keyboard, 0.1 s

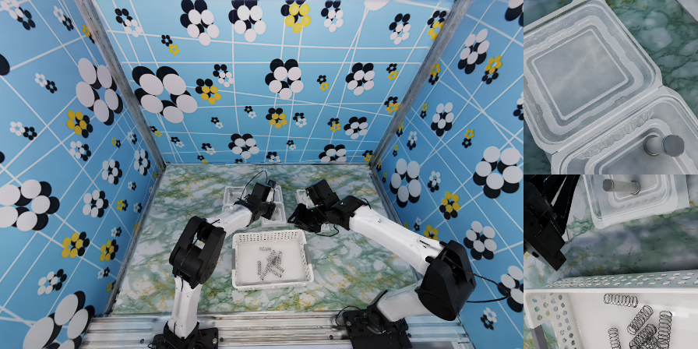R 123 709 392, -52 82 24, 81 56 -16, 30. L 33 805 527, 32 75 58, 88 0 -48, 11. Camera 878, 1 75 66, 100 -1 0

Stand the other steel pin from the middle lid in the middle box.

L> f2 w1 x11
